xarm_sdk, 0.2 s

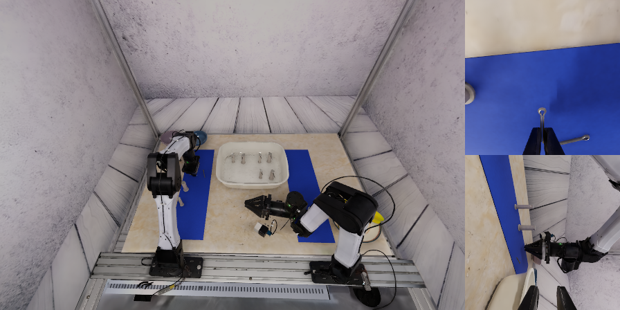R 213 29 128, 17 98 -4, 2 3 100, 14. L 423 305 36, -3 0 -100, 100 -9 -3, 2. Camera -157 50 862, 65 6 -76, 4 -100 -4
right.set_servo_cartesian([213.2, 28.7, 128.0, 92.1, -0.8, 170.0])
right.set_gripper_position(139)
left.set_servo_cartesian([423.2, 304.9, 36.1, -178.4, 0.4, 84.8])
left.set_gripper_position(23)

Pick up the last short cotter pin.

right.set_servo_cartesian([213.3, 28.8, 128.2, 92.1, -0.8, 170.1])
right.set_gripper_position(141)
left.set_servo_cartesian([425.2, 305.0, 48.8, -179.7, 0.2, 84.8])
left.set_gripper_position(0)
